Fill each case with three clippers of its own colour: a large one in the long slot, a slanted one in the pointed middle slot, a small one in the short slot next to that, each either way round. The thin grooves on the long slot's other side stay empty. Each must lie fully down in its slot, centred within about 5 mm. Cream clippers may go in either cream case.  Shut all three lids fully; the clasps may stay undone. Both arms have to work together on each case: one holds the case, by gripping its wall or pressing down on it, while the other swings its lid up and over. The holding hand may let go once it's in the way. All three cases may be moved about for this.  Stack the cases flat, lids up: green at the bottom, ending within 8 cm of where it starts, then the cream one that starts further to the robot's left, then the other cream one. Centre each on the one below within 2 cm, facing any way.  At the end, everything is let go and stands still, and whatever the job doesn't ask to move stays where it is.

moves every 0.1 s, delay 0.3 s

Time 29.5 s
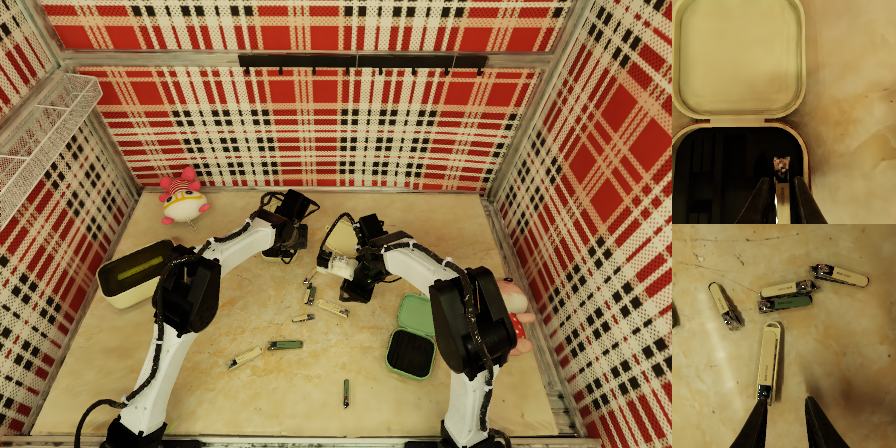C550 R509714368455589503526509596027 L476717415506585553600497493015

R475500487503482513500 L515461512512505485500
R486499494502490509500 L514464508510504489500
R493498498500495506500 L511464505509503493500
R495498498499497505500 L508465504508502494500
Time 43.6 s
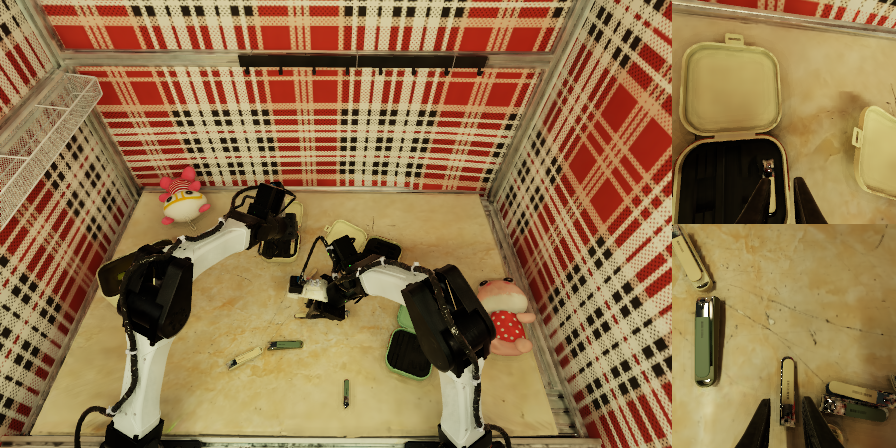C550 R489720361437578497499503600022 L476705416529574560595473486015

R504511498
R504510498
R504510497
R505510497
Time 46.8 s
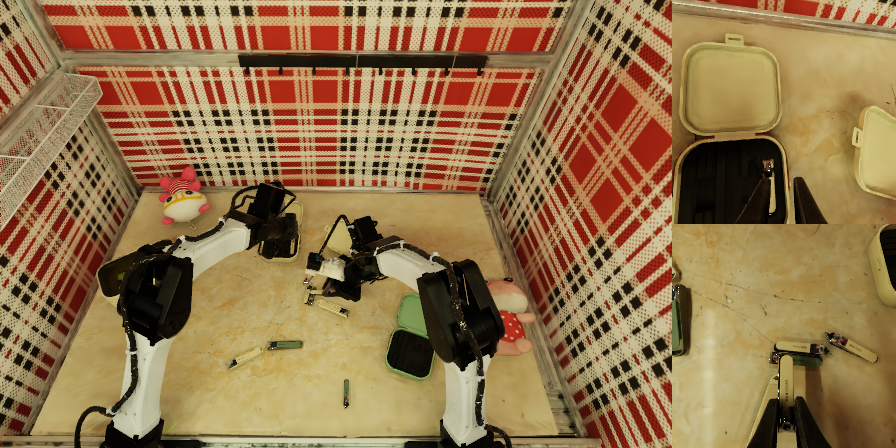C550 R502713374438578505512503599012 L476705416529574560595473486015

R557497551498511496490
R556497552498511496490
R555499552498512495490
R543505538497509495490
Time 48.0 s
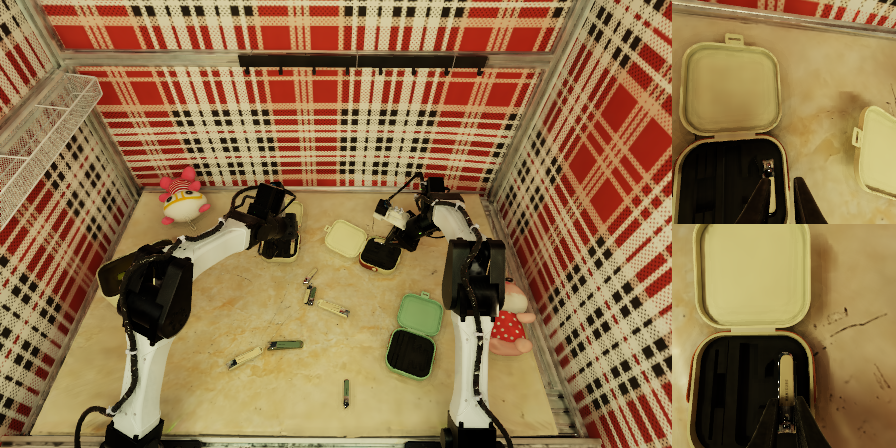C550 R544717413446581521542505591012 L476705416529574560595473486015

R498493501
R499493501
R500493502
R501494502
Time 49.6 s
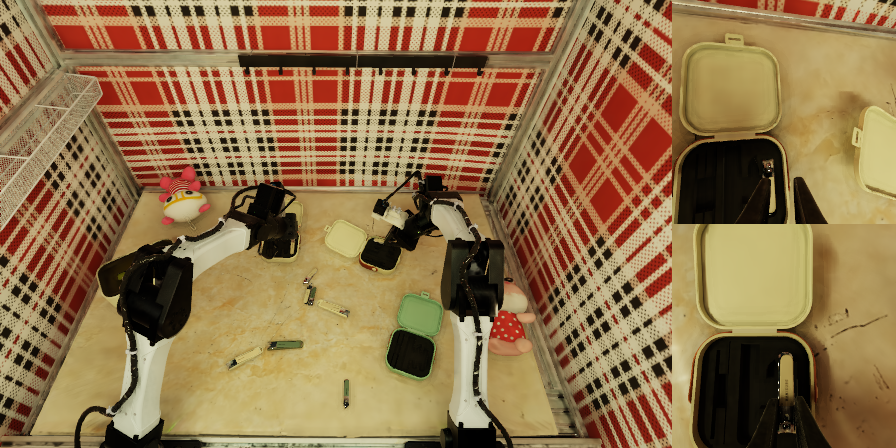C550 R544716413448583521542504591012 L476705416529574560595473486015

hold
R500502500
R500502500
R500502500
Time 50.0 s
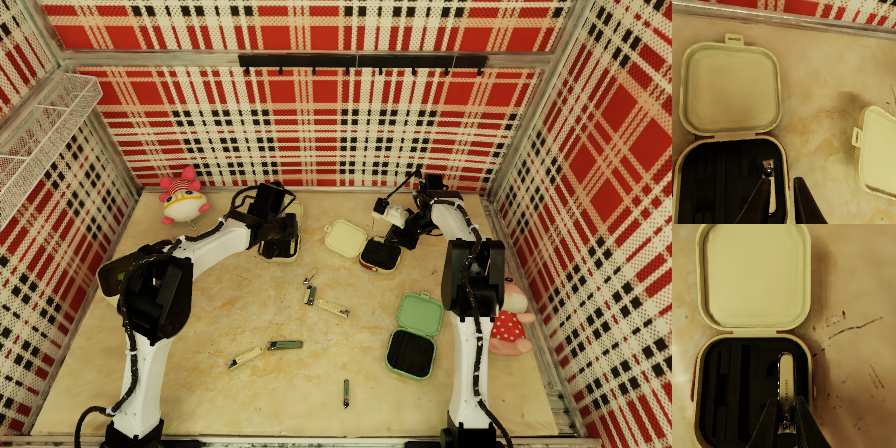C550 R544715413448583521542503591012 L476705416529574560595473486015

R500502500
hold
R502502500
R503502500
R504503500
R504505500
R504508500
R505512500
R505512500499501501490
R505513500
R504513498
R502513497497501501490
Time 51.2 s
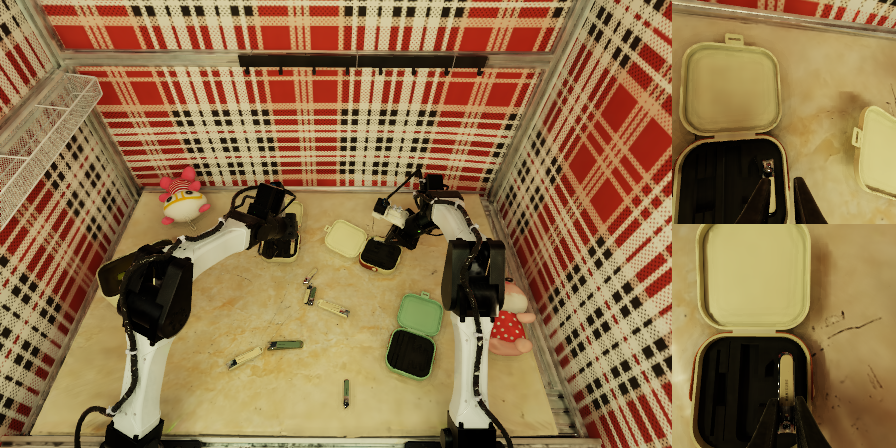C550 R544715413448582522541502591012 L476705416529574560595473486015

R502513496497500501490
R501513496497500501490
R501512497497500501490
R501510498
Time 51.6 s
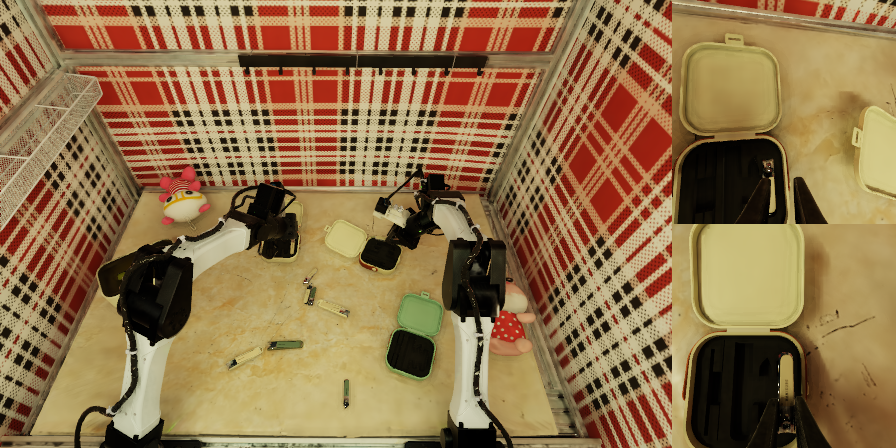C550 R545715414448582523542501591012 L476705416529574560595473486015

R500509498
R499508498
R499506499
R499503499
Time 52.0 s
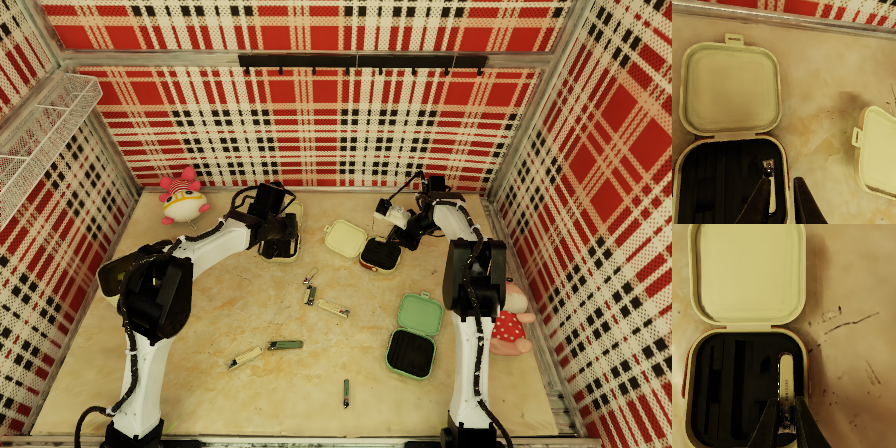C550 R545717413448582522542502591012 L476705416529574560595473486015

R499501500
hold
hold
R500500500
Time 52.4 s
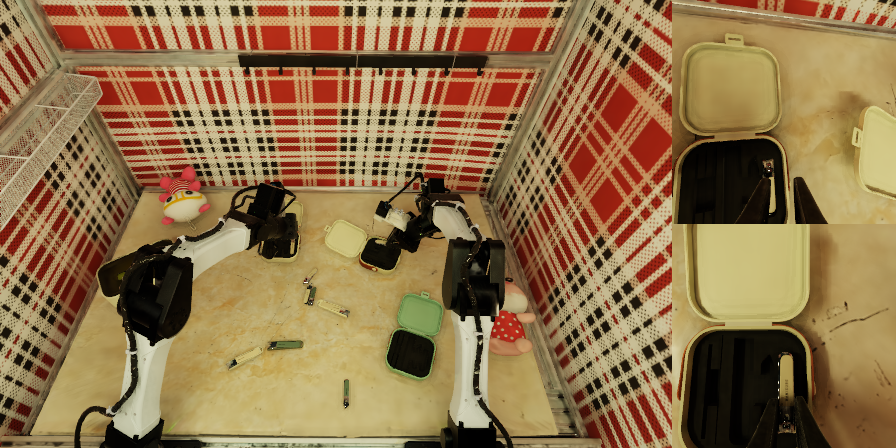C550 R545719413447582521542504591012 L476705416530574560595473486015

R501500500
R502502500
R503503501
R503503501
R503503501
R502501501
R502499501
hold
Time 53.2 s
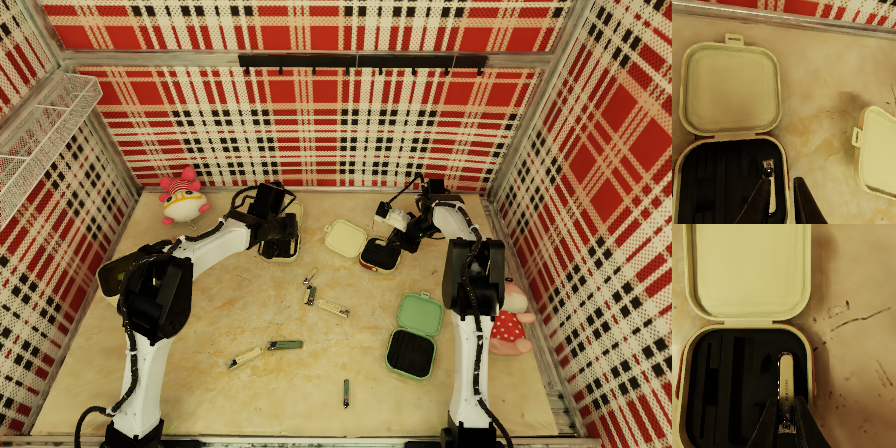C550 R545719413447582521541504591012 L476705416529574560595473486015

hold
hold
hold
hold
hold
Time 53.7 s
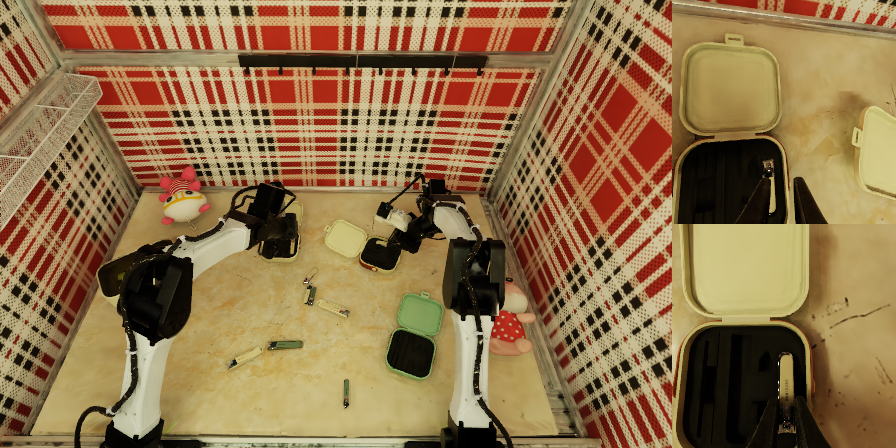C550 R546720413447582521542504591012 L476705416530574560595473486015

hold
R500501500
R500503500500501500490
R500506500
R500509499
R500509498
R500509498
R501508498
R501508497
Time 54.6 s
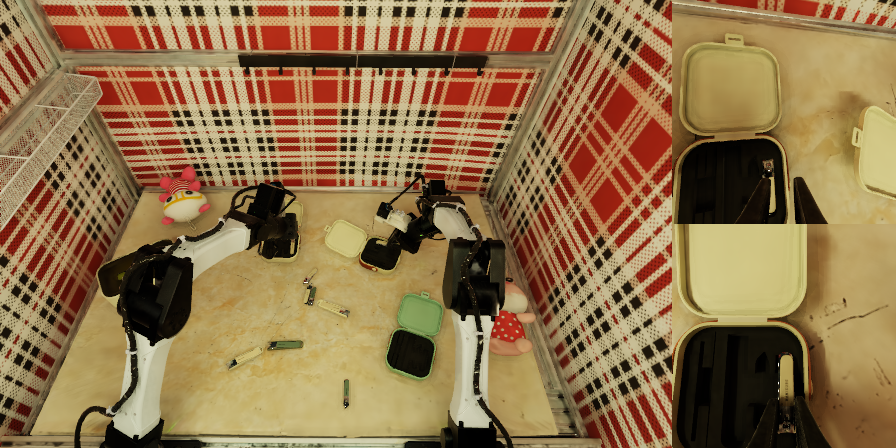C550 R546720414447582522542503591012 L476705416530574560595473486015

R501508497
R501508497
R501508497
R501508497
R501508497
R501507496498501498490
R502507496497501498490
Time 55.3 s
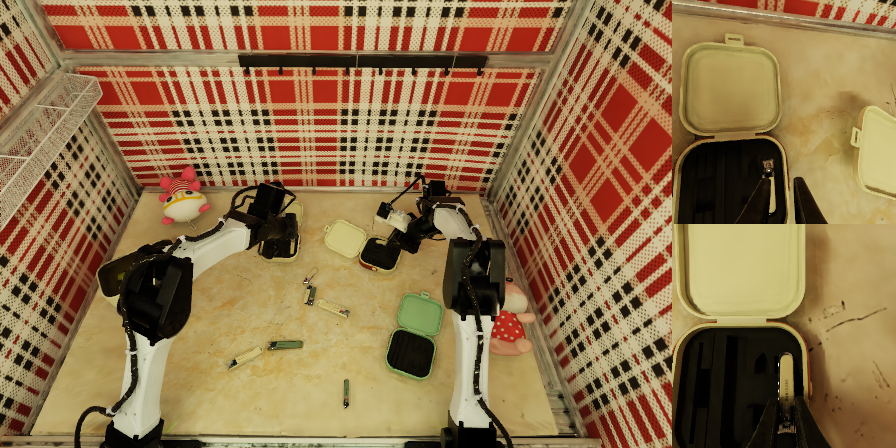C550 R546720414446581523541502591012 L476705416530574560595473486015

R502507496497501498490
R503506496497501497490
R503506497497501497490
R504506497498501497490
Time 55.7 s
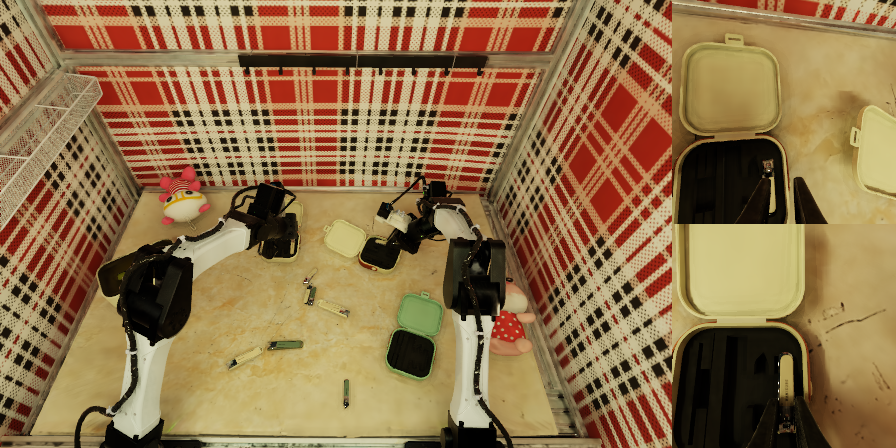C550 R545720414445580523541502591012 L476705416530574560595473486015

R504505498498501497490
R504502498498501497490
R503499498498501498490
R504492498498501497490
R503485498498501497490
R503485498
R501486498
R499487500
R496484503503499503490
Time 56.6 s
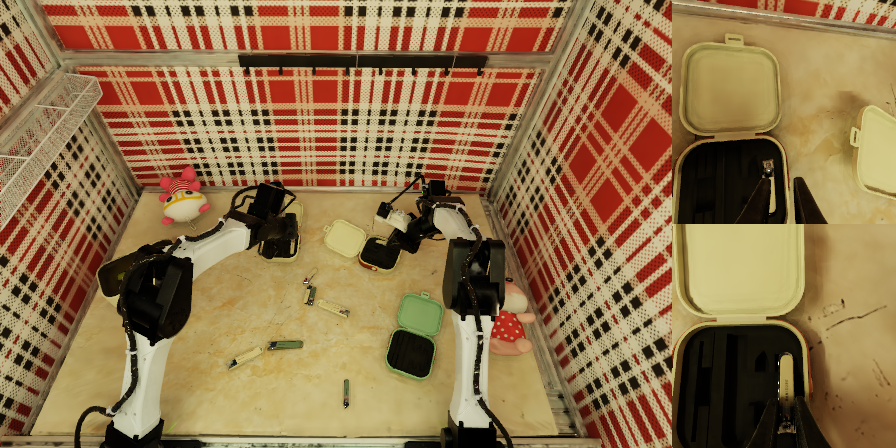C550 R546720414447582522543503590011 L476705416530574560595473486015

R494483505504498504490
R494483505504498504490
R494483505504498504490
R495484506505498504490
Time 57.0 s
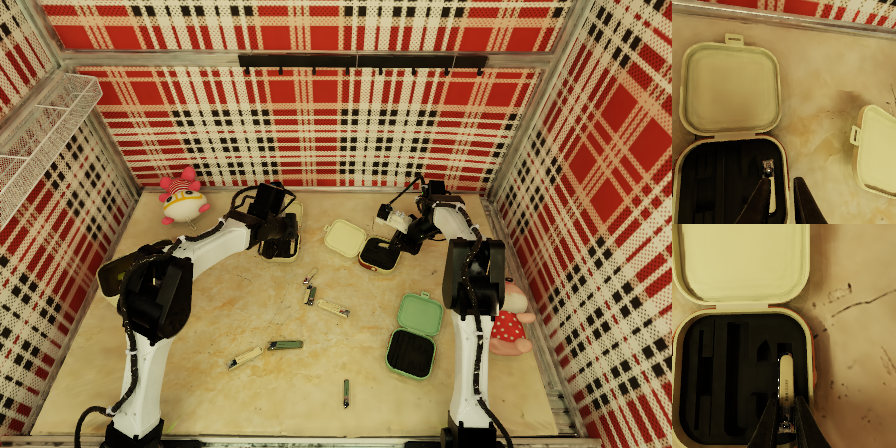C550 R547721412451585520544505590011 L476705416530574560595473486015

R495486506505498504490
R495488505504499503490
R496489504504499503490
R498490504503499502490
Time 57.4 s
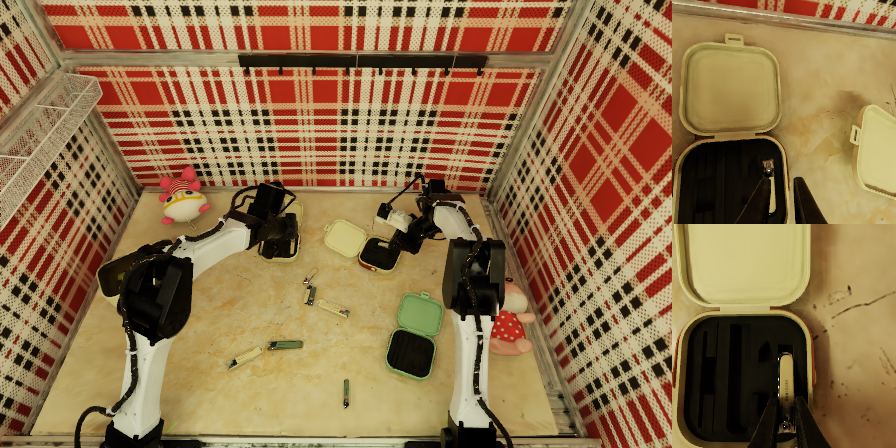C550 R547720412450585519543505590011 L476705416530574560595473486015

R499491504503500501490
R500493503
R501495502
R501496501
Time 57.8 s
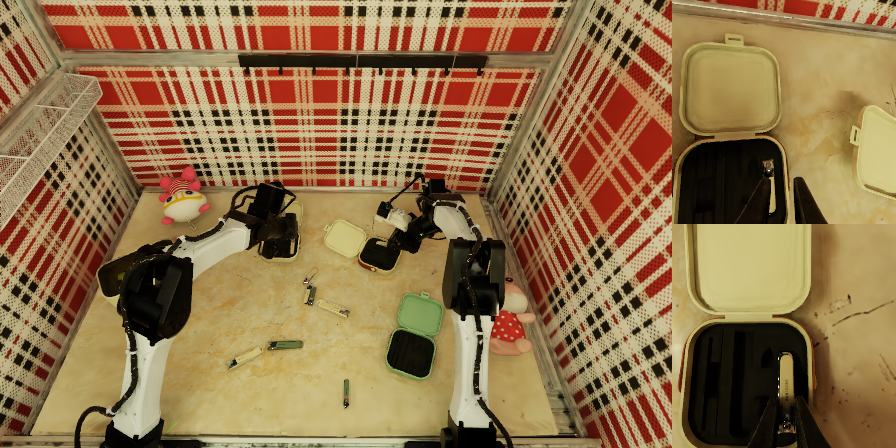C550 R546719412447583520543506590011 L476705416530574560595473486015

R501496500
R501497500
hold
R501502499
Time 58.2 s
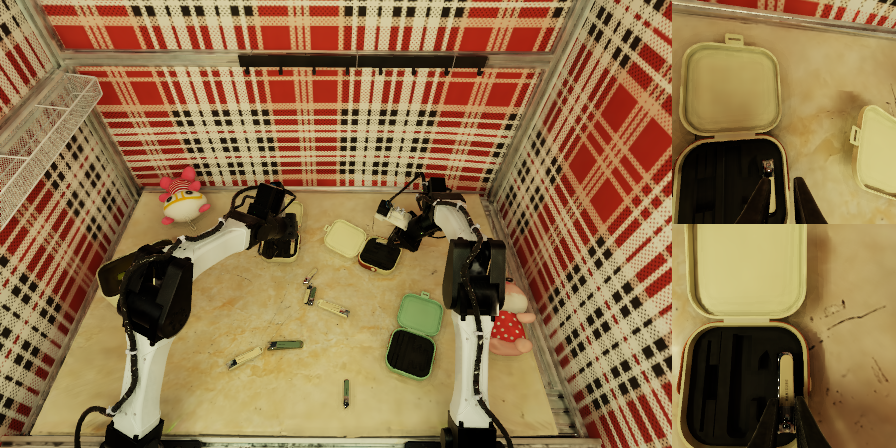C550 R546718413447582521543504590011 L476705416530574560595473486015

R501504498
R501504498
R501504498
R501503498
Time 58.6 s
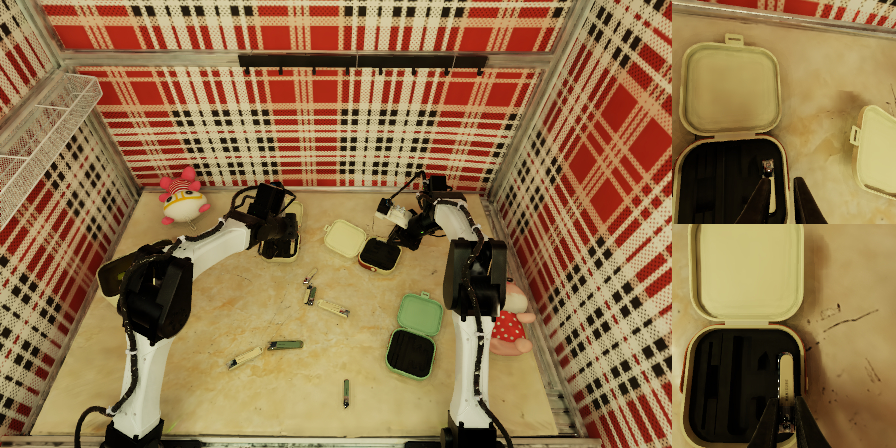C550 R546717413447582522543503590011 L476705416530574560595473486015

R501502499
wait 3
R501502499
R500502499
R500504498
R500504499
R500503500
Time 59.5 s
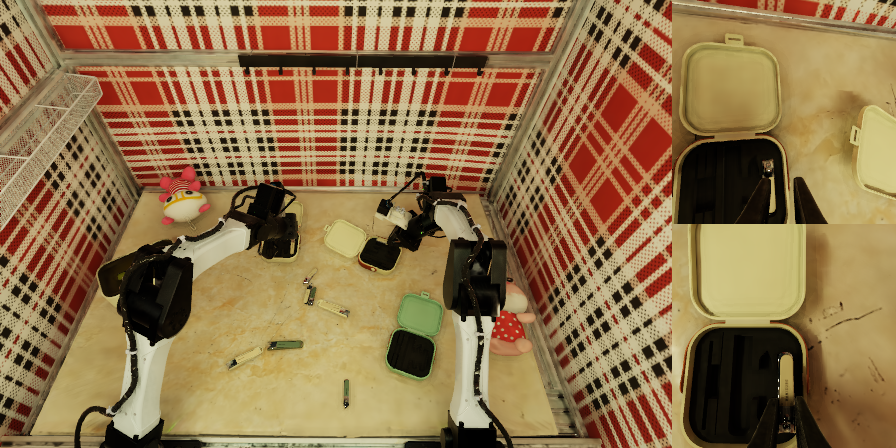C550 R546717413447582521543504590011 L476705416530574560595473486015

R500501501
hold
hold
hold
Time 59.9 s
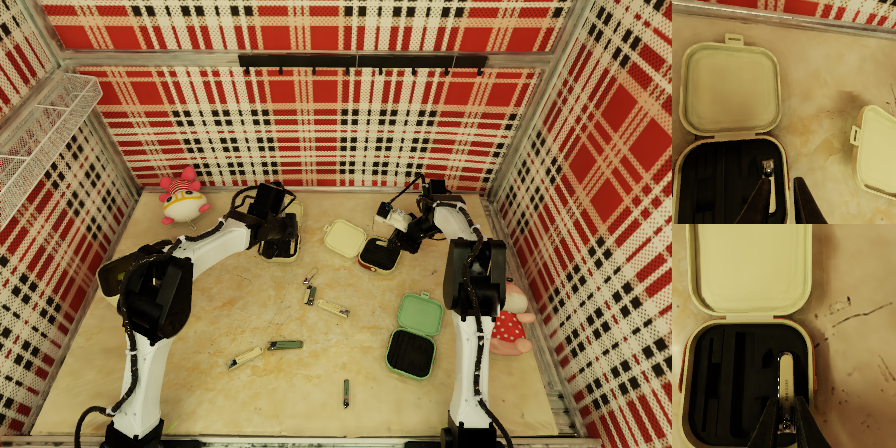C550 R546719412447582520543505590011 L476705416530574560595473486015

hold
hold
hold
hold
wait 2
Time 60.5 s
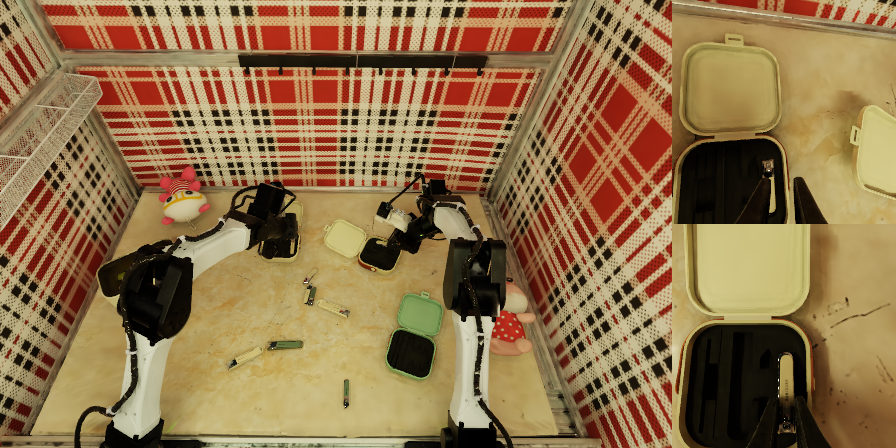C550 R546719412447582521543504590012 L476705416530574560595473486015

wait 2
R500501500500501500490
hold
R500502500
R500502502500502500490
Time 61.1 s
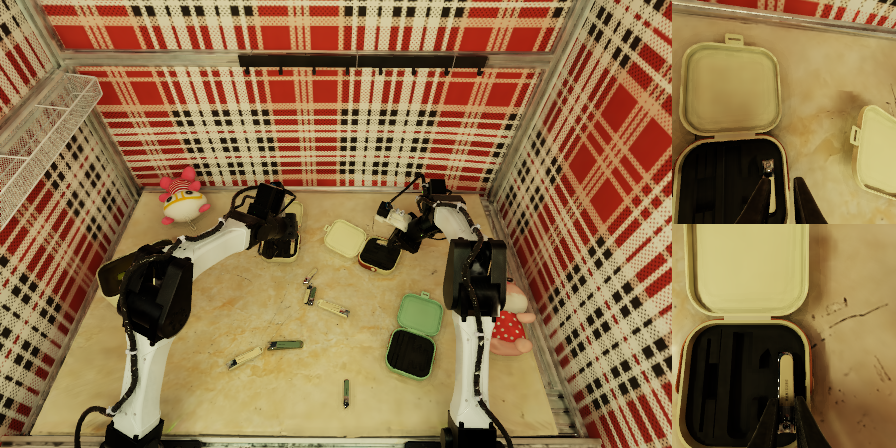C550 R546719412448582521543504590012 L476705416530574560595473486015

R500505501
R500508501
R500508501
R499507501
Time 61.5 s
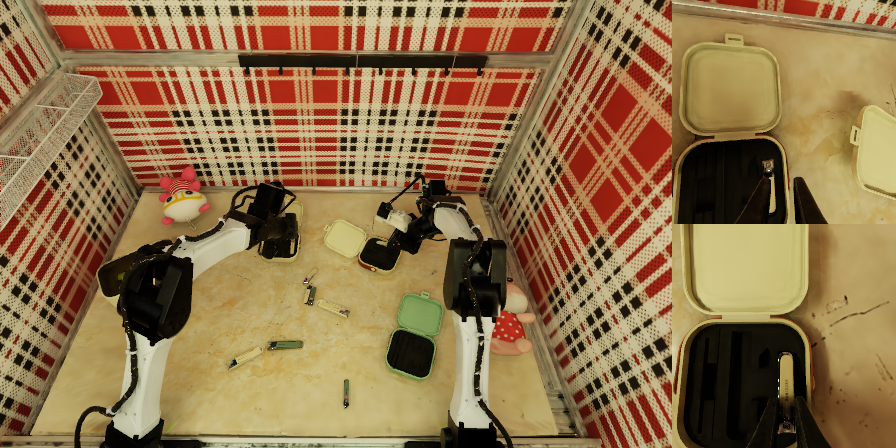C550 R546720412448582522544504590012 L476705416530574560595473486015

R499505501
R499505500
R500504500
R499503500
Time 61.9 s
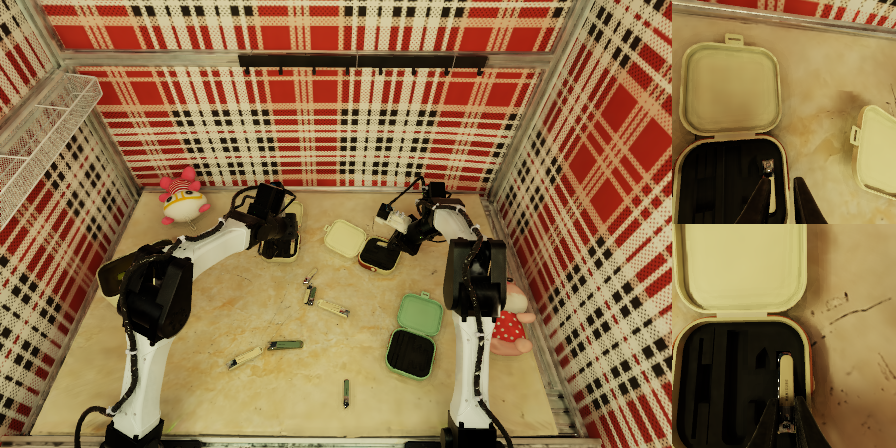C550 R546721413448582523544503590012 L476705416530574560595473486015

R499503500
R499503500
R500503500
R500503500
R500503500
R500503500
R500503500
R500503500
R500503500
R500503500
R500503500
R500503500
R500503500
R500502500
R500502500
R500502500
R500502500
R500502500
R500502500
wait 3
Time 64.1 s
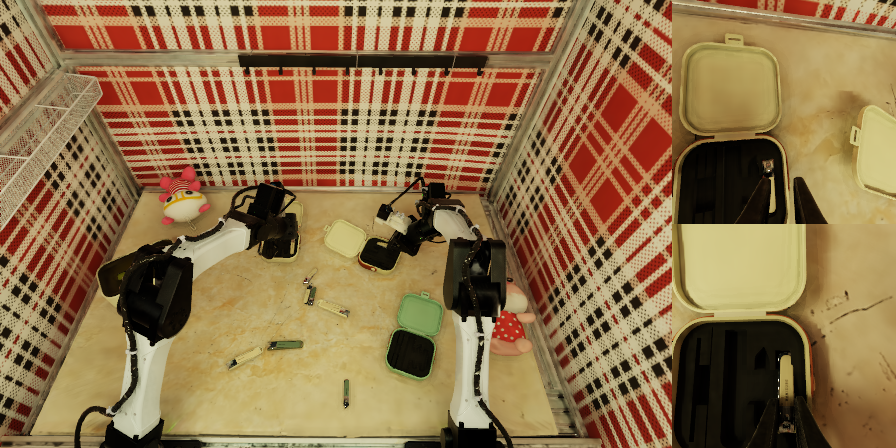C550 R546722413448582523545504589012 L476705416530574560595473486015

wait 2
R500498500
R500497500
R500497500
R498497500
R496497500500499500490
R496497500
R498497500
R498498500
R498499499
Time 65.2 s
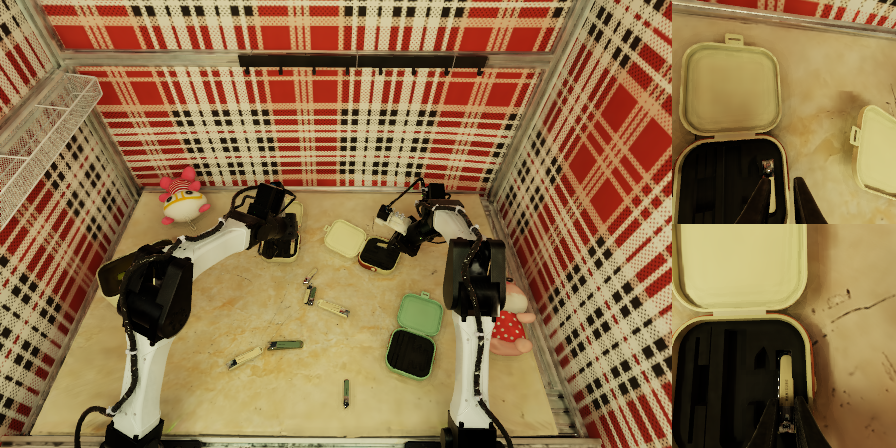C550 R546722413448582523545504589012 L476705416530574560595473486015

R498499499
R498499499
R498499499
R498499499
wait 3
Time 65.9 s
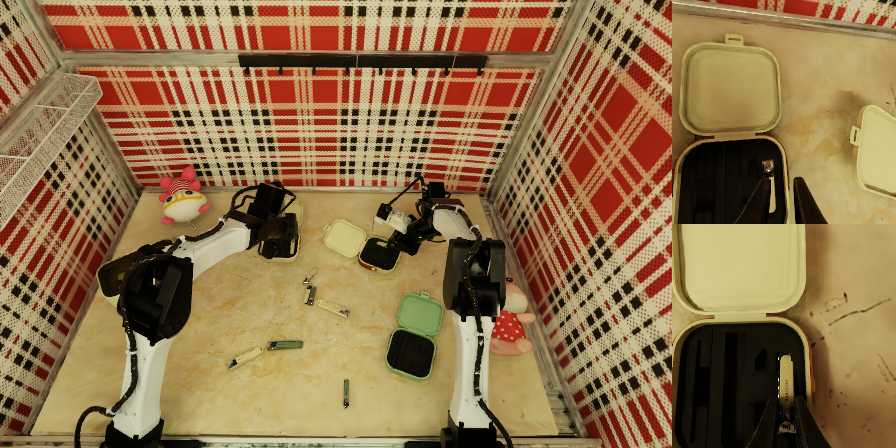C550 R546721413448582523544503589012 L476705416530574560595473486015

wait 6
R500501500
hold
R500502500
R500503500
R500503500
R500504500
R500503500
R500503500
R500503500
R500503500
R500503500
R500503500
R500503500
R500502499
R500502499
R500502499
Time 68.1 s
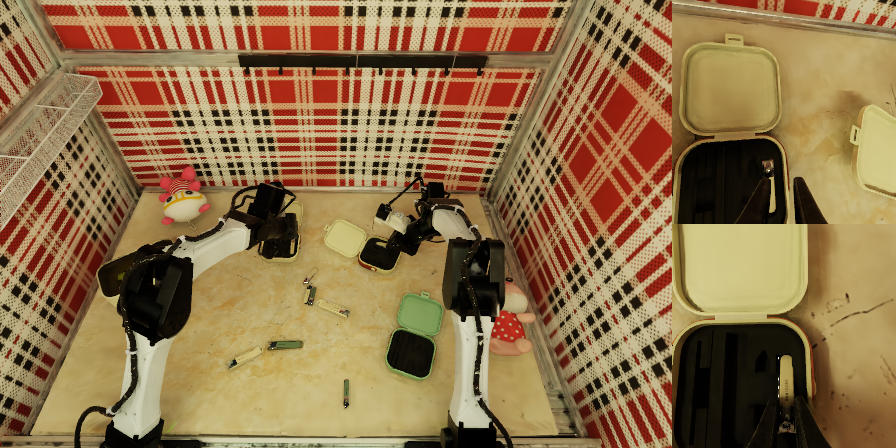C550 R546722413448582523544503590011 L476705416530574560595473486015

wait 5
R500499499500499500514 L495500496497500501500
R500498499500499500505 L490500492495500502500
R500491500 L473501475487500506500
R500484500 L456498462481500509500
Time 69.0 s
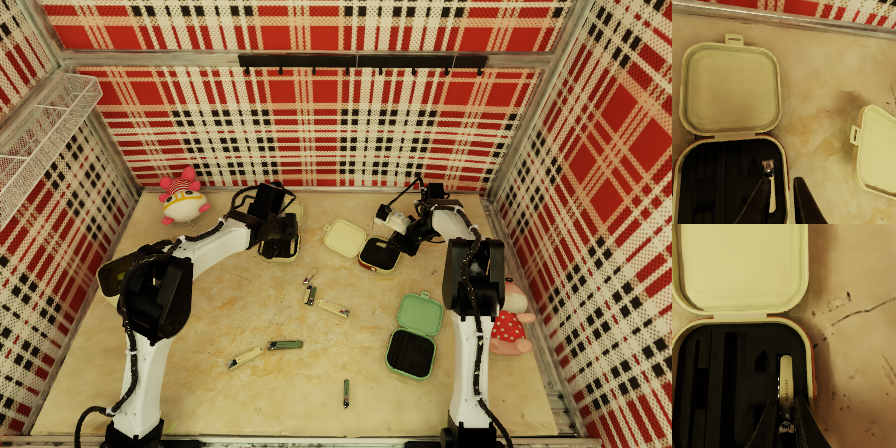C550 R546722413448582522544504590012 L476705416529574560595473486015

R500480500 L439494449475500512500
R500477502 L431494441471501513500
R493473497499504499500 L430499433468502514500
R487469492497508498500 L432504428465503515500
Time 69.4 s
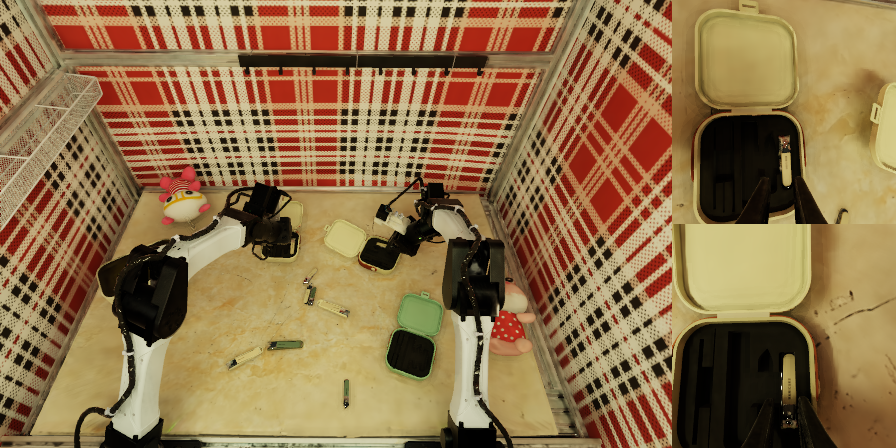C550 R546722412448583521544505589016 L469706411525582551597477490015

R466470477489521494484 L436503428465504515500
R448469463484532492484 L438498430467504514500
R436470456482543489500 L453493444474504510500
R433473458484551487500 L466491456481504508500
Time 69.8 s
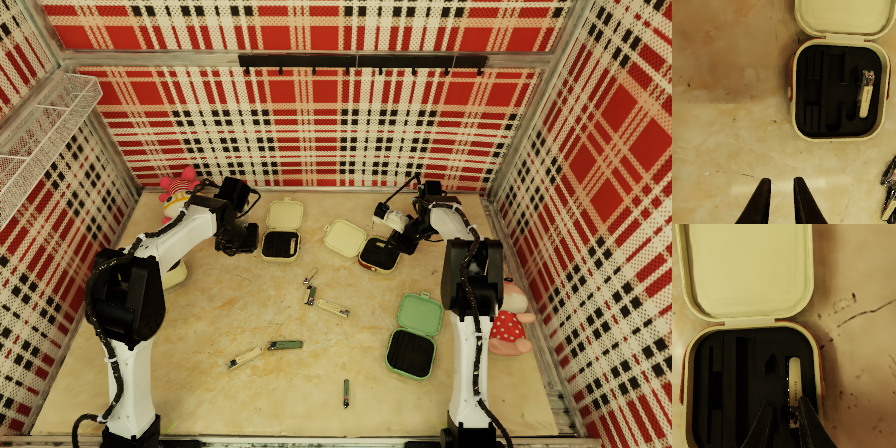C550 R543720410450585519548509587010 L447706396512596526599488497015

R439479461487559486500 L482490472489503505500
R445484461488564485500 L490490482494503504500
R450487459491566485500 L493490488496502503500
R451487460494566485500 L494490490497502502500
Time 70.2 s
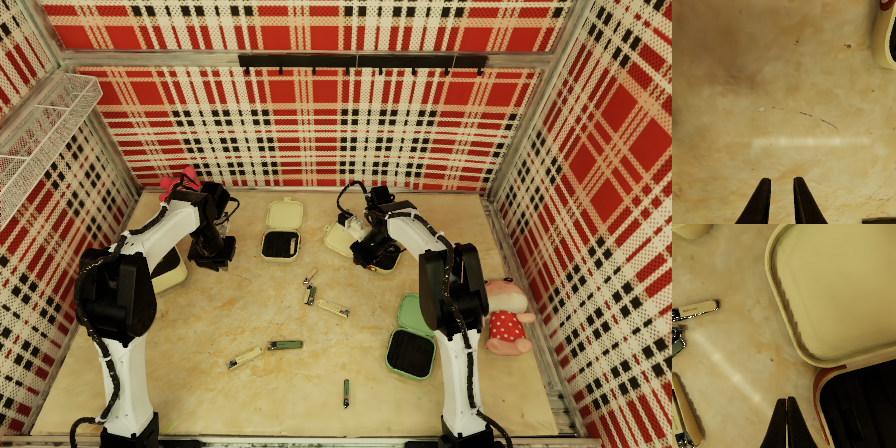C550 R518717393467593512574518564000 L433707383504600503600496497015

R465492473498557487500 L495490492498501502500
R481504481499547488500 L495490493
R502507490499532490500 L495491495
R514501502501522493500 L496494496
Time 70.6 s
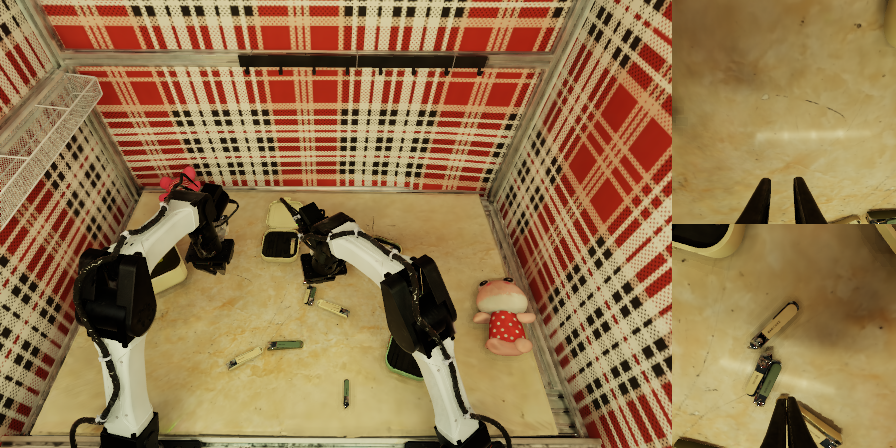C550 R494714377487598513598510517000 L433707381503600500600497496015

R514493508503513496500 L497497498
R510489510504507498500 L498501499
R508489510504505498500
R507489510504503498500
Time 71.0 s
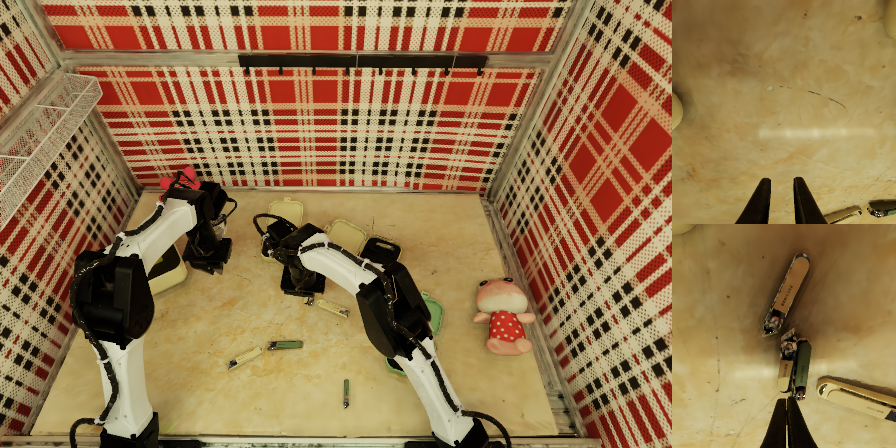C550 R489719371499599511599502488000 L432704380501600500600499495015

R507489509504502498500
R506490508504502498500
R504493505
R502494503
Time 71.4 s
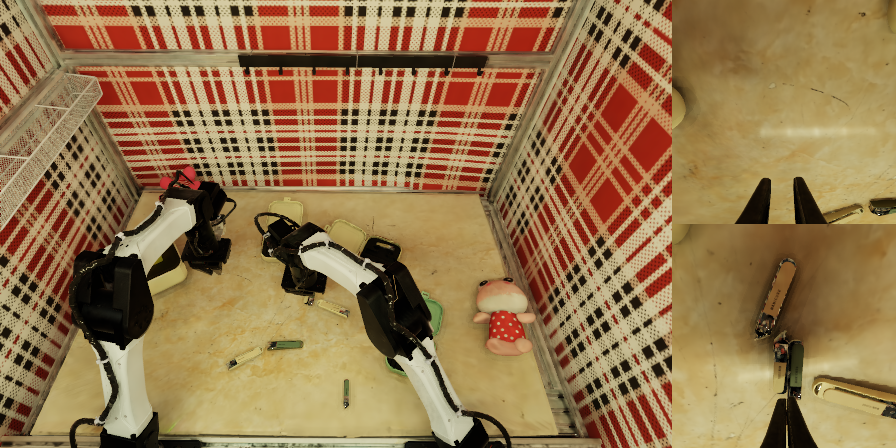C550 R490718371500599512599502484000 L431704380501600499600499495015

R499495501
R499497500
R499497500
R498497500
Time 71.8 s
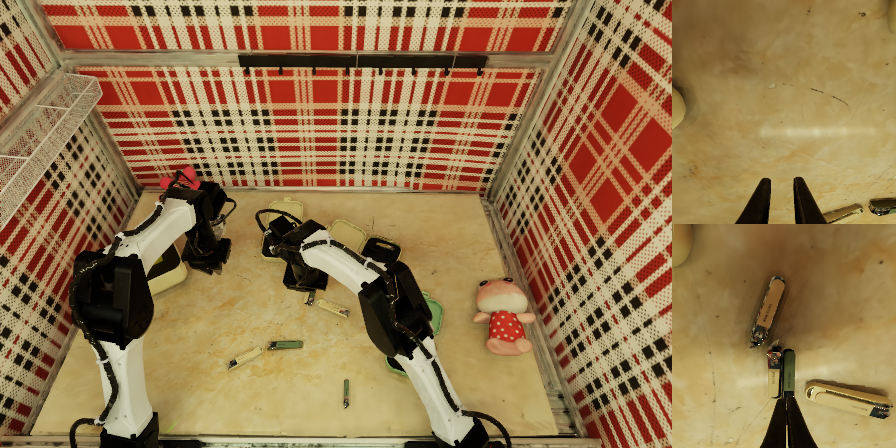C550 R492717373503599514598500482000 L431704380501600499600499495015

R499497500
R499497500
R499498500
R499498500
R499498500
R499498500
R499498500
R499498500
R499498500
R499498500
R499498500
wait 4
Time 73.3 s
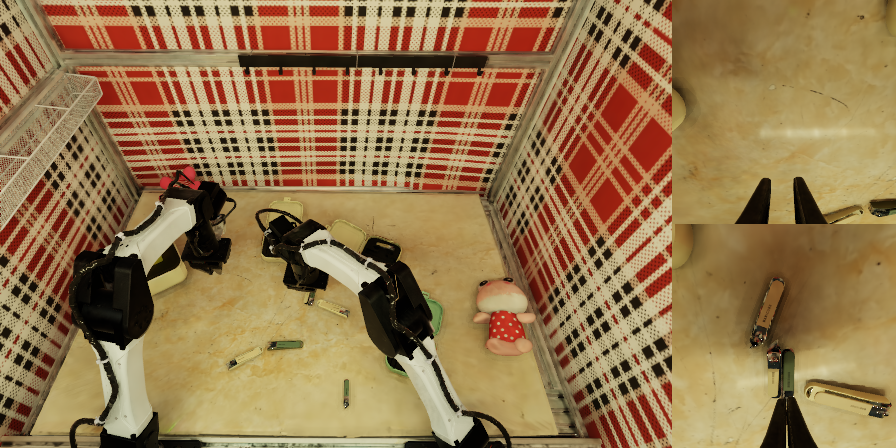C550 R492716373503599515598500482000 L431704380501600500600499495015

hold
R501501503
R502501507
R506501518
R511502529
R512513527
R512529518495500497500
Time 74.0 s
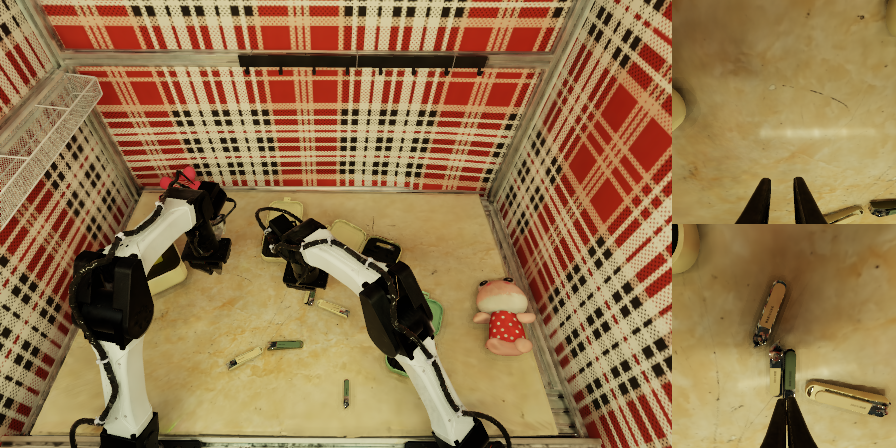C550 R491715374502599516598501482000 L431704380501600500600499495015

R508545503493499496500
R504551498493498496500
R501547496494498497500
R500545497495498498500
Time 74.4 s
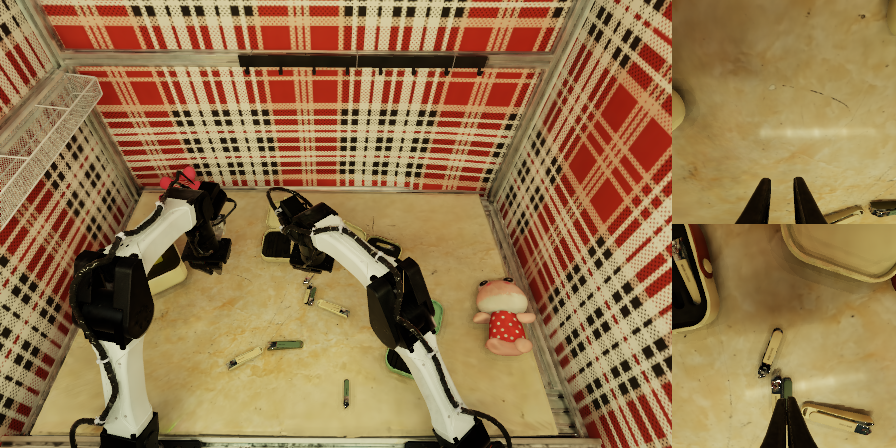C550 R495711384500598520598504479000 L431704380501600499600499495015

R500538497496498498500
R500532497496498498500
R500527497496498498500
R500526497496499498500
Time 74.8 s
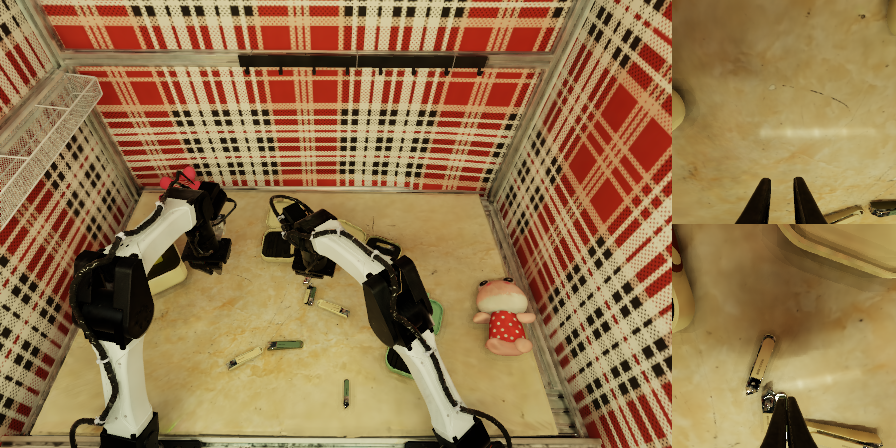C550 R496718384501598518598503479000 L431704380501600499600499495015

R501526495495499497500
R501526495495499497500
R501524490495499497500
R499515487497499499500
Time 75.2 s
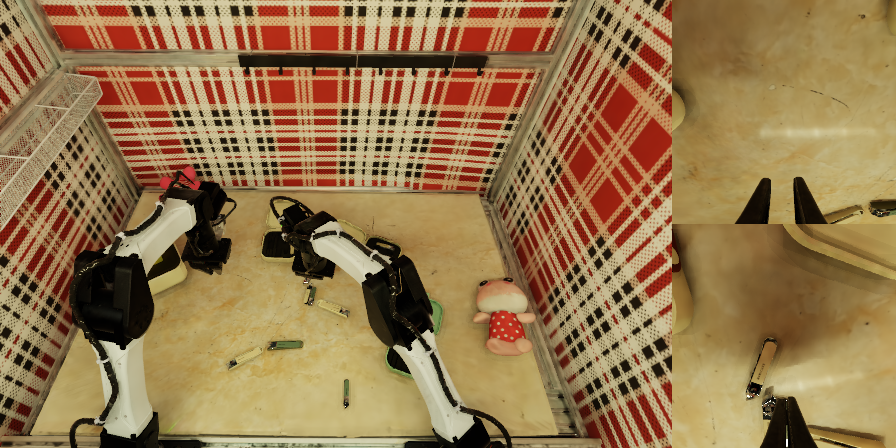C550 R495719384500598518598503480000 L431704380501600499600499495015

R496505482
R493498479
R491498474
R491498472
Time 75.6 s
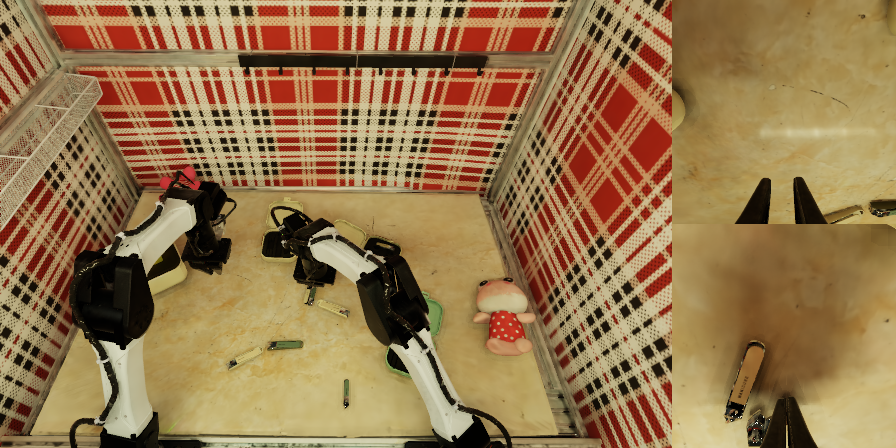C550 R496726382503599514598500480000 L431704380501600499600499495015

R494498477
R498498483
R500497488
R501497490497502500500
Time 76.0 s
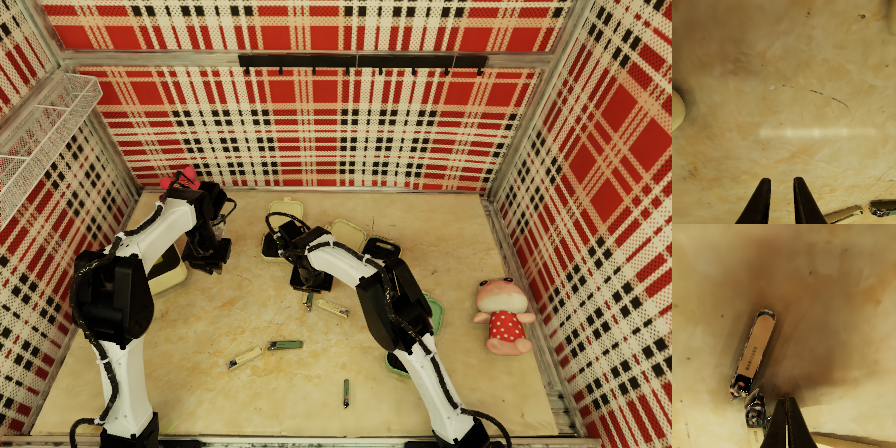C550 R494726377502599517598501482000 L431704380501600499600499495015

R501489490497501499500
R501480490497501499500
R500472486
R497465486
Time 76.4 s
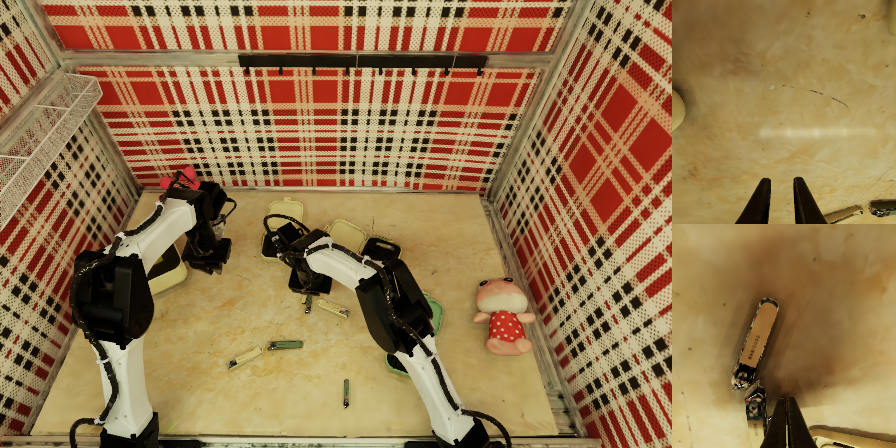C550 R493726377501599517598502482000 L431704380501600499600499495015

R493468476501501502526
R491470467502502502526
R491473469502502503517
R492478478503502503500
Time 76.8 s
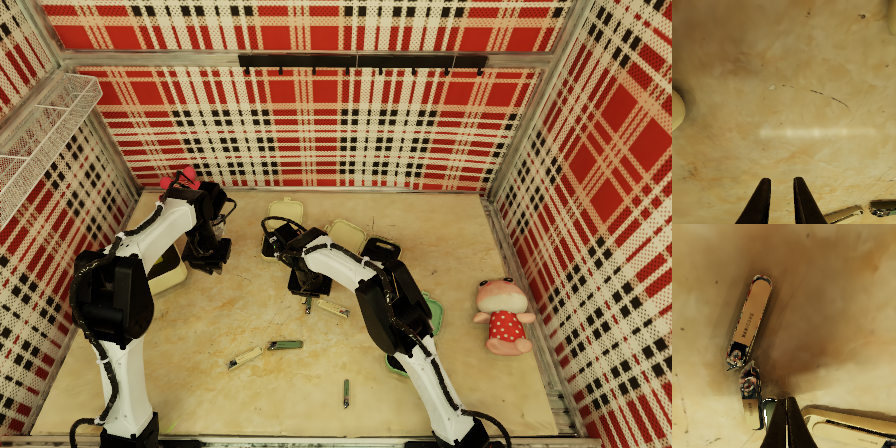C550 R494724373504599513598498482004 L431704380501600499600499495015

R497484491502503502500
R501487497502504502500
R502486501502504502500
R502486501502503502500
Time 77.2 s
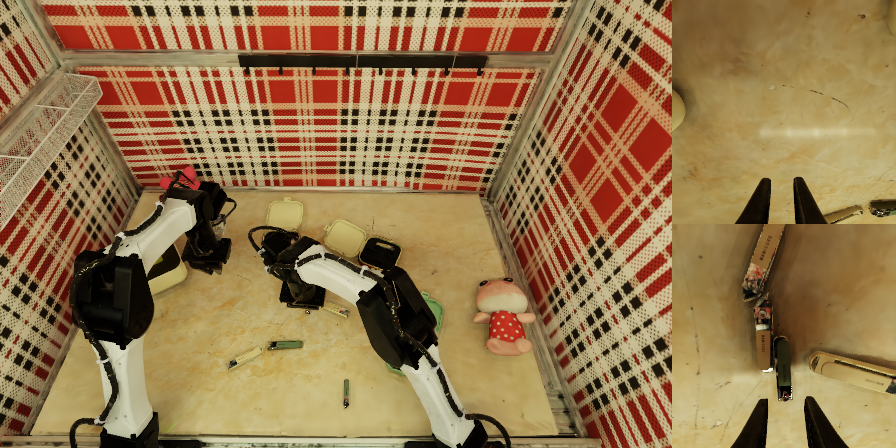C550 R490720363503599513599499485026 L431704380501600499600499495015

R502486501502503502500
R502486501503502502500
R502486501502502502500
R501489502
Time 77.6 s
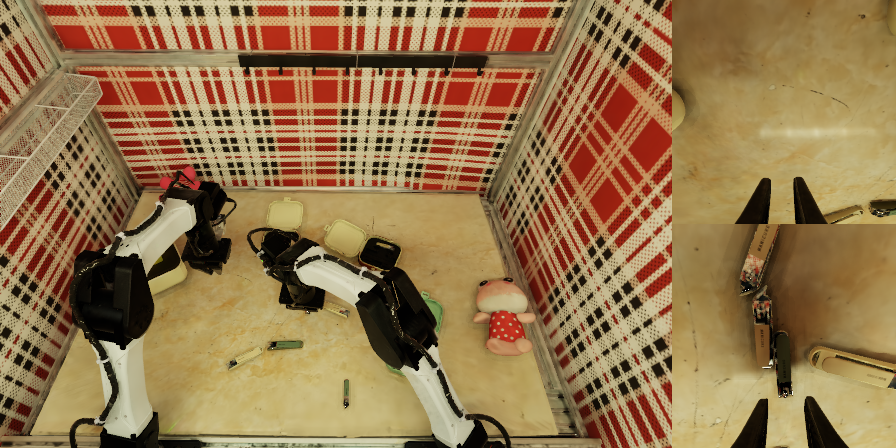C550 R490720362504599512599499483026 L431704380501600499600499495015

R500494502
hold
hold
hold
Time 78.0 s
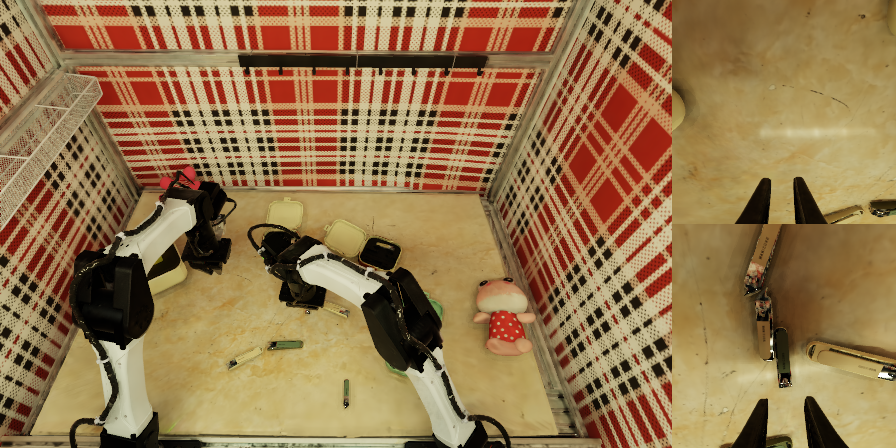C550 R490717362502599514598501482026 L431704380501600499600499495015

R500501502500498499500
R500502503501497500500
R499508505501494500500
R499514506501491499500
